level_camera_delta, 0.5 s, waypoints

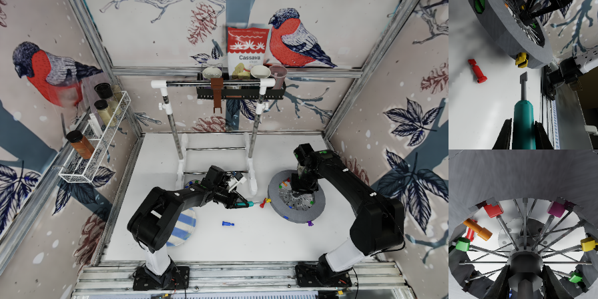R 325 763 392, -1 100 1, 99 1 -16, 32. L 100 779 342, 91 36 -19, 16 -74 -66, 21. Camera 894, 1 77 63, 100 -1 0

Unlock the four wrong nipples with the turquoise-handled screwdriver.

R516500504500461499468 L501500501546497509479
